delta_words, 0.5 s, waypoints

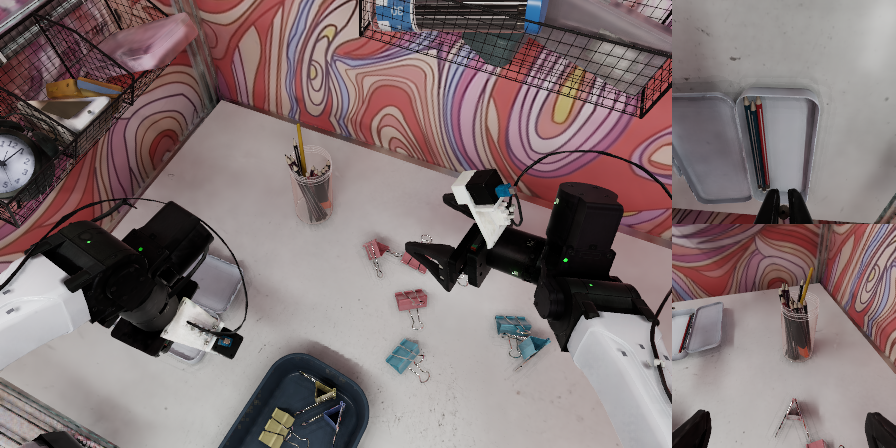R 136 507 313, -76 32 57, 61 2 79, 94. L -235 602 204, -8 99 12, -39 7 -92, 5. Camera 722, 0 85 53, 100 0 0

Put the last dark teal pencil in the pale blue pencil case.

R right 0 tipaway 0 L right 2 down 51 near 2 tipaway 1 tipleft 1 close 5
